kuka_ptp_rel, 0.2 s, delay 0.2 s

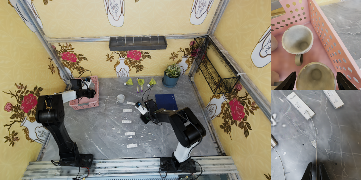R joints 29 99 43 -2 -12 -17, 308 -94 19, 36 43 -83, 77 -64 0, 13. L joints 8 111 67 -5 12 15, 488 332 68, 66 -13 -74, -20 -98 -1, 73. Camera -141 -87 878, 63 5 -77, 5 -100 -3

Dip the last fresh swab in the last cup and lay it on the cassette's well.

R: PTP_REL {A1 -0.49, A2 -2.75, A3 1.56, A4 -6.29, A5 -0.27, A6 0.07}
R: GRIP(19.8)
L: PTP_REL {A1 0.04, A2 -2.82, A3 -0.48, A4 -0.11, A5 0.09, A6 -0.14}
L: GRIP(73.7)
